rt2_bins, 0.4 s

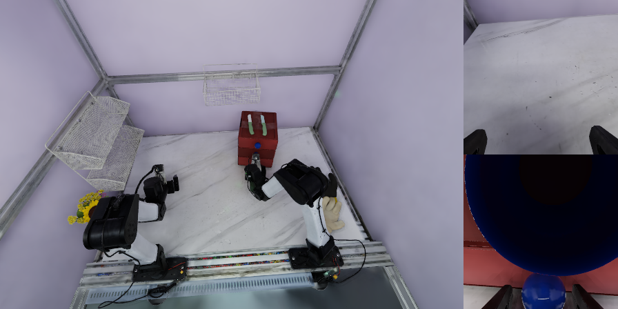R 448 -128 28, 91 -12 -40, -12 -99 3, 51. L 380 326 73, 90 8 -43, 5 -100 -7, 89. Camera -126 19 847, 63 -3 -78, -7 -100 -2

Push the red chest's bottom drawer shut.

0 80 132 152 124 132 125 109 128 128 128 128 128 128 0
